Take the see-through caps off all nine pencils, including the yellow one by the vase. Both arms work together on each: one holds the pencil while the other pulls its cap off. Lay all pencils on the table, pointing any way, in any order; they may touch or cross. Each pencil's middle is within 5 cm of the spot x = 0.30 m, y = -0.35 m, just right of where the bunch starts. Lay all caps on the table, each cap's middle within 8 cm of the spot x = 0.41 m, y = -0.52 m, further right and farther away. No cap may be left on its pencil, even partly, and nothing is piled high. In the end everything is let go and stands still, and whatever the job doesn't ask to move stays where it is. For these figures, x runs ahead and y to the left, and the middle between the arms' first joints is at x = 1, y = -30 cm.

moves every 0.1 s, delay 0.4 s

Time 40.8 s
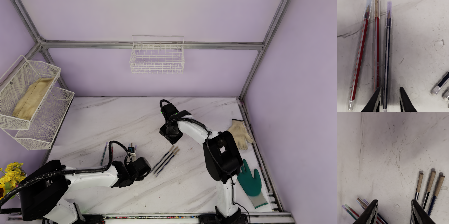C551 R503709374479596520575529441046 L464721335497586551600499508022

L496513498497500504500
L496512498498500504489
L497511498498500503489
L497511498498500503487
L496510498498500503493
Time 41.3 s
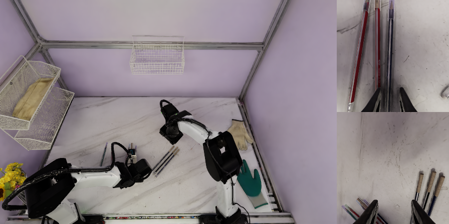C551 R503709374479596520575529441046 L463724334493587549600503508022

L496510498498500503500
L496510498497500503500
L496510498497500503500
L496510498497500503500
L497509497497500503490
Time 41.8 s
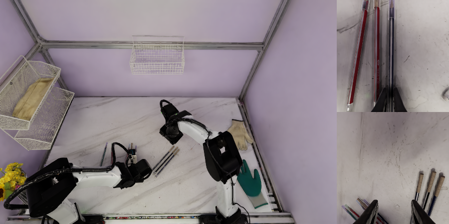C551 R503709374479596520575529441046 L463725334493587549600503508006

L497508497497501502494
L502494500500501497495
L506480503503500493495
L509476504503506493495
L511472506502511494495
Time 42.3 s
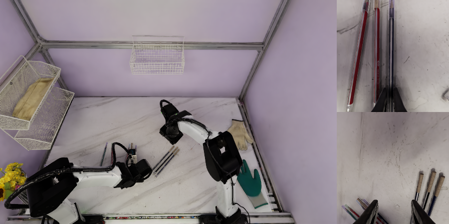C551 R503709374479596520575529441046 L463725335493587550600504508006

L520476510501521497495
L527481515499528499495
L536485521499534499495
L545485525500537498495
L548491525501539498495
L548495524500540498495
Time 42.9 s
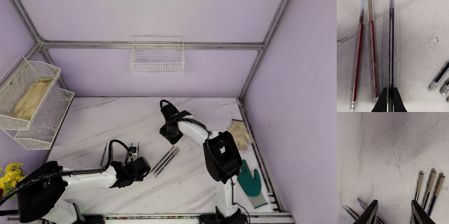C551 R503709374479596520575529441046 L465720335500586551600501498006

L542495521501535497495
L538492519502530496495
L530490514502523495495
L524489512502517495495
L518489510502511495495
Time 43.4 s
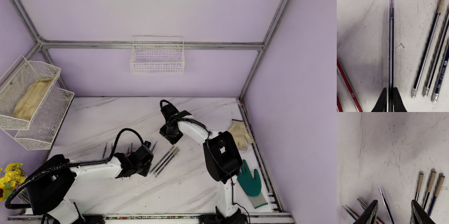C551 R503709374479596520575529441046 L477720344518589543590503456006

L515490509502507495495
R501507499499500499500 L514490509502505495495
R501513498497500498500 L513490509502504495495
R502525497495500496500 L513489510502503495495
R503536495492500495500 L512489509502503494495
